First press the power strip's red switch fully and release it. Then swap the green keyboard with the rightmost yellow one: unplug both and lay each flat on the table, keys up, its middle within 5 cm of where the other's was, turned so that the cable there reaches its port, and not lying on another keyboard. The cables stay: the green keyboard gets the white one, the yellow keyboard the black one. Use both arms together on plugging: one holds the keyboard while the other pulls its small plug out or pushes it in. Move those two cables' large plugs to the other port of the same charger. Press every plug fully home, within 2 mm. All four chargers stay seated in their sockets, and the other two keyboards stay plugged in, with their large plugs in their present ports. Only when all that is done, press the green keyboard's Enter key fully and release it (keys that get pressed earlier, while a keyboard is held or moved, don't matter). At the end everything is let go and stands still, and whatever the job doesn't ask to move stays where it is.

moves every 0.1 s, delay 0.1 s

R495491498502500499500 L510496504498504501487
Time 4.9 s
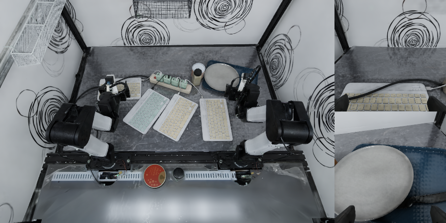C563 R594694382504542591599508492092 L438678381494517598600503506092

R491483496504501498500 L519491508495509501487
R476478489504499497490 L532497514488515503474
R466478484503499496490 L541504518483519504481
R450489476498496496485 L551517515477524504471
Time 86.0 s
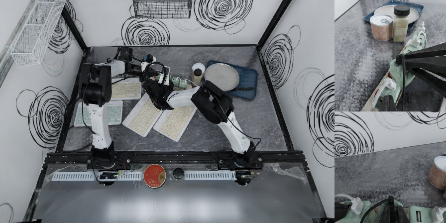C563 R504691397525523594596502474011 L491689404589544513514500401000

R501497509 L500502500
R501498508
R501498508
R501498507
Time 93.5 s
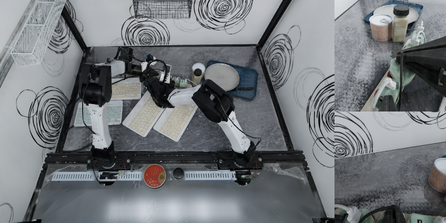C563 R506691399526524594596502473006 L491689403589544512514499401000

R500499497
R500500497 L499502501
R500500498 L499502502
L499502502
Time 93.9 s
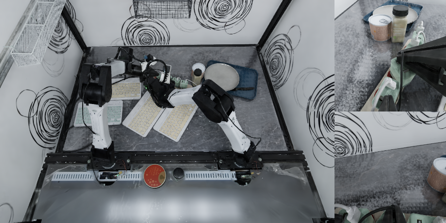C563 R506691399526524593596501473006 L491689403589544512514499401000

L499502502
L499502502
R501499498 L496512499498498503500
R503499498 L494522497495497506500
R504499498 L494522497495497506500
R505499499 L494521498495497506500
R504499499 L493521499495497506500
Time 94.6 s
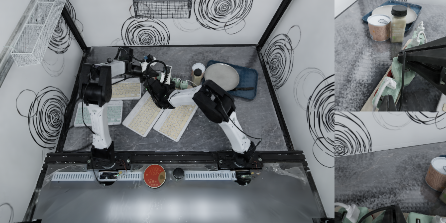C563 R506691397526524593596500473006 L491689402589544511513498401000

R503499498 L493521499496497506500
R503499498 L493521500496497506500
R502499497 L493521500496497506500
R501499497 L492521500496496506500
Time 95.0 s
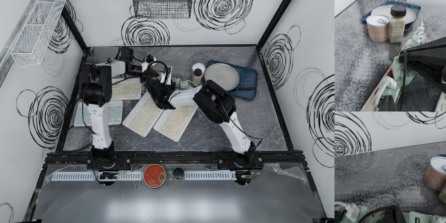C563 R507691397526524594596501473006 L492689402589544511513498401000

R500500498 L492521501496496506500
R499499497 L493516502498497505500
R498499497 L494511503499498504500
R498499498 L495507504501498502500
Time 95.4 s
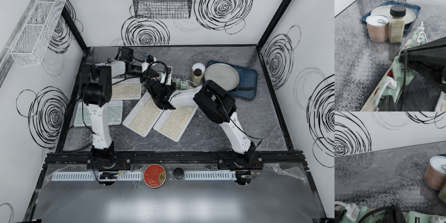C563 R507691396526524594596501473006 L492689402589544511513498401000

R497499499 L496502505502498501500
R497499500 L496502506
R497499500 L496502506502498502500
R497499500 L496502506502498502500
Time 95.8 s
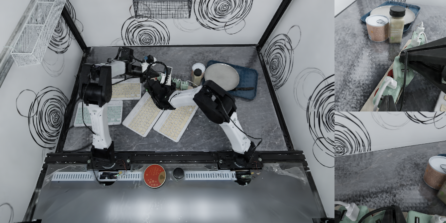C563 R507691396526524593596501473006 L492689402589544510513497401000

R497499500 L496503506502498502500
R497499500 L496503506502498502500
R497499500 L496503506502498502500
R497499501 L496502506502498502500
R497499501 L496503506502498502500
R497499500 L496503506502498502500
R497499500 L496502506502498502500
R497499500 L496503506502498502500
R497499501 L496503506502498502500
R497499501 L496503506502498502500
R497499501 L495512502499497504500
R498500501 L493521498496496507500
R499500502 L492531493493495509500
R500500502 L490540490490494511500
R500500503 L490539491490494511500
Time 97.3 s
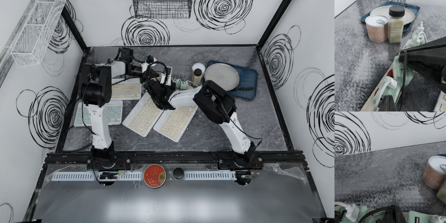C563 R507691396526524593596500473006 L492689401589543511513499401000

R500500503 L491539491489494511500
R500493503501501502494 L491539492488494511500
R500486504503501503494 L490539492488494511500
R500479504505502505494 L490539492488494511500
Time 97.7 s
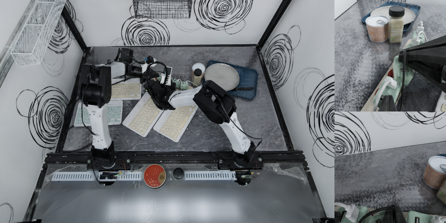C563 R507691396526524593596500473006 L492689401589543512513500401000

R500473505506503506494 L490539492488494511500
R500466506508504507494 L490538492488494511500
R500459507510504509494 L490539492488494511500
R499460507510504509494 L490539492488495511500
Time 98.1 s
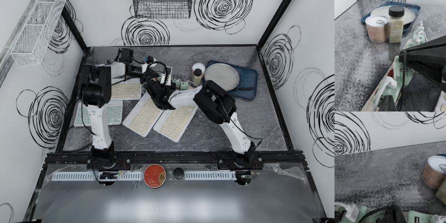C563 R507691396527525593596499473006 L492689401589543512513500401000

R500461507510504509494 L490539492488495511500
R500460507510504509494 L490538492488495511500
R500461508510504509494 L490538492488495511500
R500461508510504510494 L490538492488495511500
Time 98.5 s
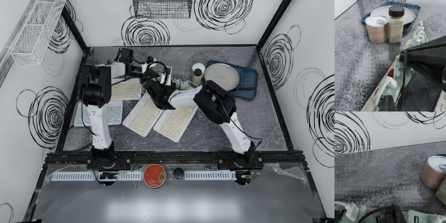C563 R507691395527525593596499473006 L492689401589543512513500401000

R500461508510504510494 L490539492488495511500
R499467506508503508494 L492529495491496508500
R498473505505501506494 L495520497494497506500
R498479504503500504494 L497511500496498504500
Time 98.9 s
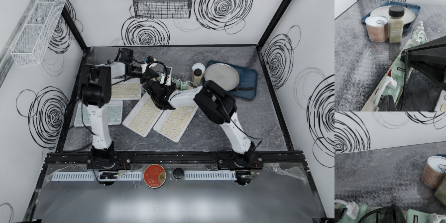C563 R507691395527525593596498473006 L492689401589543512513500401000

R498485504501499502494 L499502502499499501500
R497485504502500503494 L498502502
R497484505502500503494 L498503503
R497484505503500504494 L498503503
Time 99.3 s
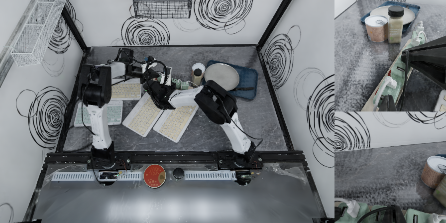C563 R507691394526527593596496474006 L492689401589543512513500401000

R497484505503500504494 L498503503
R497484505503500504494 L498503503
R497484505503500504494 L498503503
R497484505504500504494 L498503503
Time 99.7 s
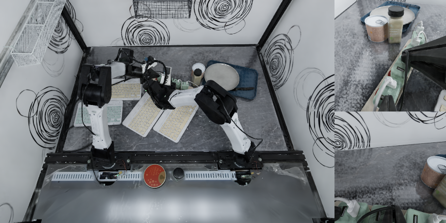C563 R507691394526527593596495474006 L492689401589543512513500401000

R497485505504500505494 L498503503
R498485505504501505494 L498503503
R498485505504501505494 L498503503
R498486504504501505494 L498503503
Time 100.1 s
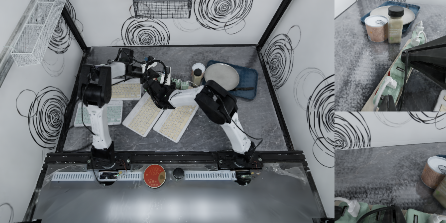C563 R507691395526528593597494475006 L492689401589543512513500401000

R498487504504501505494 L498503503
R498487503504501505494 L498503503
R498488503504501504494 L498503503
R498489503504501504494 L498503503
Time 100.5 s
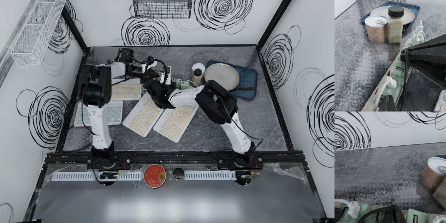C563 R507690395526527593597495475006 L492689401589543512513500401000

R498490503503501504494 L498503503
R497511499 L498502503
R497547494490495491494 L498503503
R497564493486494486494 L498503503
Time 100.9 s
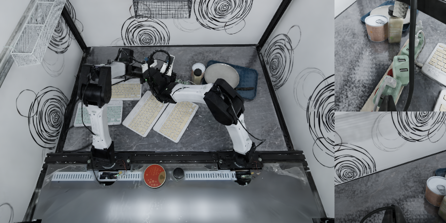C563 R507671398528516595594514470006 L492689401589544512513500401000

R498561494487495487494 L498503503
R497549496489496490494 L498503503
R498530497492497493494 L498503503
R498512498496498498494 L498503503
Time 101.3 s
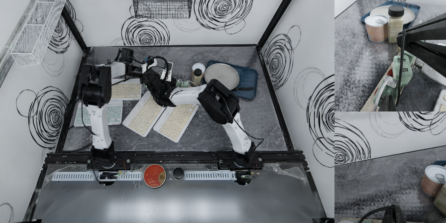C563 R507685397528523593596501471006 L492689401589544512513500401000

R498501499 L498503503
R498499499 L498503503
R499498499 L498503503
R499497500 L498503503
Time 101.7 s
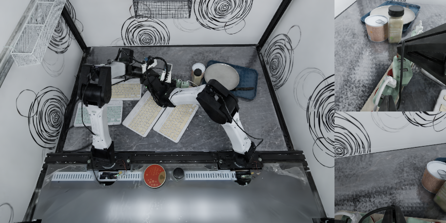C563 R507687396526526593596499473006 L492689401589544512513500401000

R499497500 L498503503
R500497500 L498503503
R500497500 L498503503
R500497500 L498503503
R500497500 L498503503
R500497500 L498503503
R494483502506495507494 L498503503
R489469504512490513494 L498503503
R488472502510485511494 L498503503
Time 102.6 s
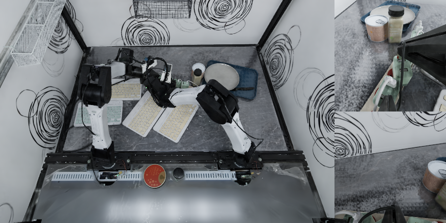C563 R507687396525525594597501474006 L492689401589544512513500401000

R487472502508483507494 L498503503
R486475502506481504494 L498503503
R487481502504481501494 L498503503
R489494499501480497494 L498503503
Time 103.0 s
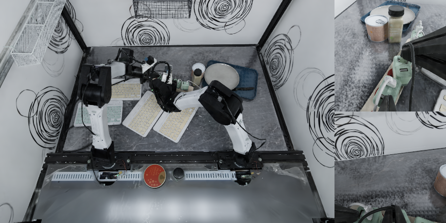C563 R504686395509522597599505489006 L492689401589544512513499401000

R492504499498480493494 L499503503
R495502501498485495494 L498503503
R495496503500490499494 L498503503
R497496502500494500494 L498503503
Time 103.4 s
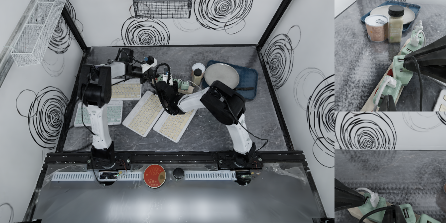C563 R503689394496525597600500504006 L492689401589544512513499401000

R498496501501496500494 L499503503
R499496501501497500494 L498503503
R500496501 L499503503
R500496501 L498503503
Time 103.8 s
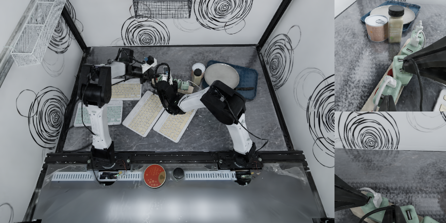C563 R502689394493525597600500507006 L492689401589544512513499401000

R501496502 L498503503
R501496502 L499503503
R501496502 L498503503
R501496501 L498503503
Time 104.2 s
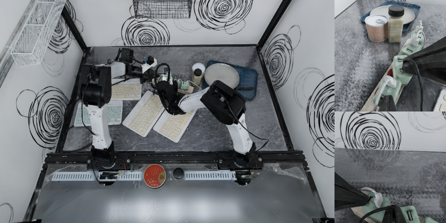C563 R502689394492525596600500509006 L492689401589544512513499401000

R501496500 L498503503
R501496500 L498503503
R500496500 L499503503
R500496501 L498503503
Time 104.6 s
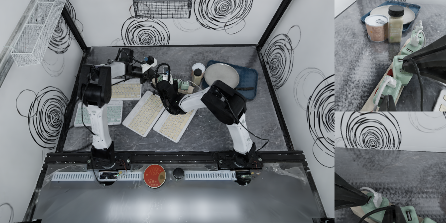C563 R502688394491525596600499509006 L492689401589544512513499401000

R500497501 L498503503
R500497501 L498503503
R500498501 L498503503
R500498501 L498503503
R500498501 L498503503
L498503503
L498503503
L499503503
L499503503
L498503503
L498503503
L498503503
R501498501 L499503503
R503498503 L499503503
R503499503 L498503503
R502501501 L498503503
R498504499 L498503503
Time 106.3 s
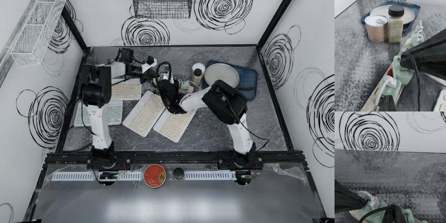C563 R503688395492525597600500508006 L492689401589544512513499401000

R496505498 L498503503
R498507498 L498503503
R500508499 L498503503
R501517498498499498494 L498503503
R500526496496499496494 L499503503
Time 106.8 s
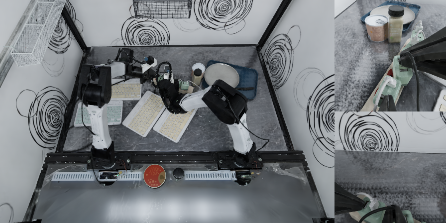C563 R503687395492524597600501508006 L492689401589544512513499401000

R501530496495498495494 L498503503
R501533496494498494494 L498503503
R501536496494498493494 L498503503
R502539497493498492494 L498503503
R503545495491498490494 L498503503
R505549493490497489494 L498503503
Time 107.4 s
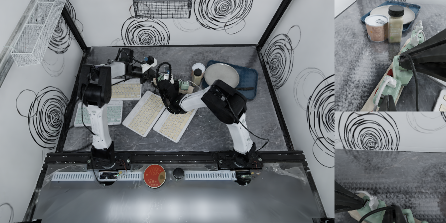C563 R503689395492525597600500508006 L492689401589544512513499401000

R507555491489497488494 L498503503
R509560490488497486494 L498503503
R512566485486497484494 L498503503
R514573479484497481494 L498503503
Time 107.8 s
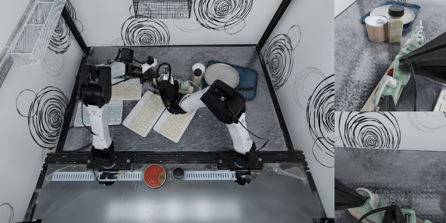C563 R503690395491526596600499509006 L492689401589544512513499401000

R516577479482497480494 L498503503
R517581480481497479494 L499503503
R519580482481497479494 L499503503
R518580481481497479494 L498503503
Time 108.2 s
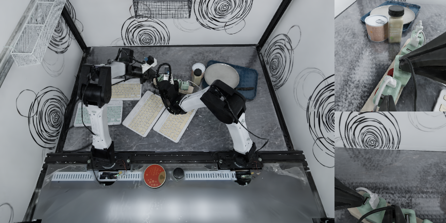C563 R503690395491525596600500509006 L492689401589544512513499401000

R517580480481497479494 L498503503
R517579480482497479494 L499503503
R513562485486498484494 L498503503
R509545490491499489494 L498503503
R505527495496500494494 L498503503
R500511500500501499494 L499503503
R500513499 L498503503
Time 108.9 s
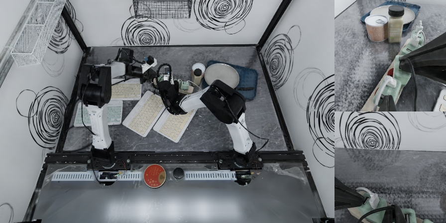C563 R503690395491525596600501509006 L492689401589544512513499401000

R500514499 L498503503
R500514499 L498503503
R501515499 L498503503
R501514499 L498503503
R501515499 L499503503
R501514499 L498503503
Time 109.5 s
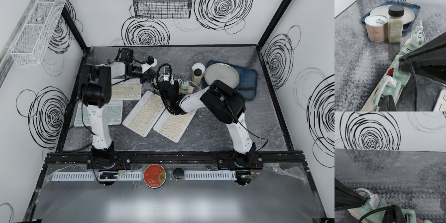C563 R503690395491524597600501509006 L492689401589544512513499401000

R501514499498500497494 L498503503
R501513499497499497494 L499503503
R501513498496499496494 L499503503
R501513498496499496494 L498503503
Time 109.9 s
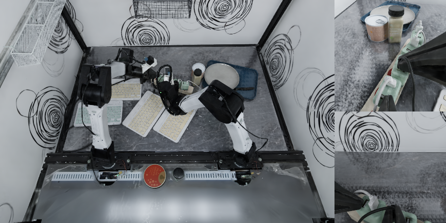C563 R503690396492522597600503508006 L492689401589544512513499401000

R500513497496499496494 L498503503
R501512498497499496494 L498503503
R501511498497499496494 L498503503
R502511498497499497494 L499503503
R501511498497499497494 L499503503
R501511498497499497494 L498503503
R501511497497499497494 L498503503
R501511497497499497494 L498503503
R501511498497499497494 L499503503
R501511498497499497494 L499503503
R501511498497499497494 L498503503
R501510498497503497494 L498503503
R501511498497507497494 L498503503
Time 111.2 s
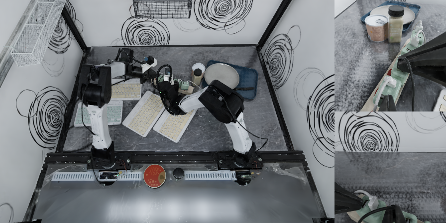C563 R503690396492522597600502507006 L492689401589544512513499401000

R502510498497511497494 L498503503
R502510498498513498494 L498503503
R503511498497513498494 L498503503
R503511498496513499494 L499503503
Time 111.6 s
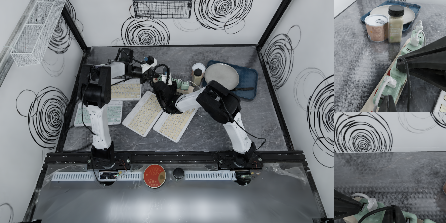C563 R503690396504522597600500496006 L492689401589544512513499401000

R502511498495513499494 L499503503
R502512498495513499494 L498503503
R503521497493508497494 L498503503
R504530495492503496494 L498503503
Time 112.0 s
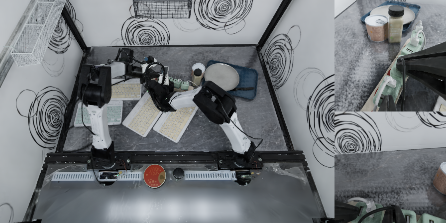C563 R503690396519523595598497482006 L492689401589544512513499401000

R505539494490498495494 L499503503
R504547493488496493494 L498503503
R505549489487495491494 L498503503
R504555484485494490494 L499503503
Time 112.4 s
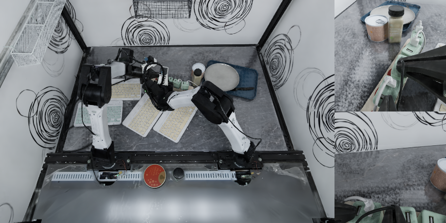C563 R503691396522524595598497478006 L492689401589544512513499401000

R505558484483493489494 L498503503
R508562486482493488494 L498503503
R509562486482493487494 L499503503
R508561486482493487494 L498503503
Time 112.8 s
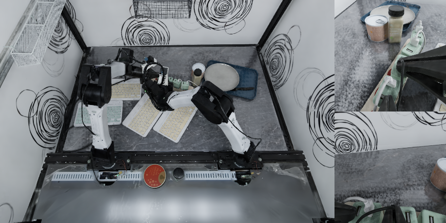C563 R503691396522524595598498478006 L492689401589544512513499401000

R507561486482493487494 L498503503
R507561486482493487494 L498503503
R506547489487494491494 L499503503
R504533492491496495494 L498503503
R501519496495497499494 L498503503
R499505499499499503494 L498503503
R499507499 L498503503
R499507498 L498503503
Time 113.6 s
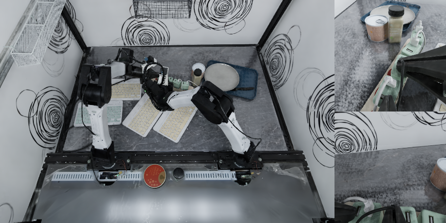C563 R503691396522524595597498478006 L492689401589544512513499401000

R499507498 L499503503
R499507498 L499503503
R499507498 L498503503
R499507498 L498503503
R499507498 L498503503
R499507499 L499503503
R499507499 L499503503
R499507498 L498503503
R498507498 L498503503
R499507498 L498503503
R499507499 L498503503
R499504500499499500494 L499500503
R499500500500500500494 L500496503501499500500
R499500500500500500514 L500493504
L500490504
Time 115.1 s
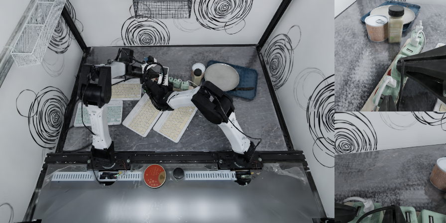C563 R503691396522524594597498477007 L492689401589544512513499401000

R498500500500499501506 L495484503502500499500
R499499501500500502495 L490478502503500499500
R499496501 L484476501503500498500
R498493500 L479473502504500498500
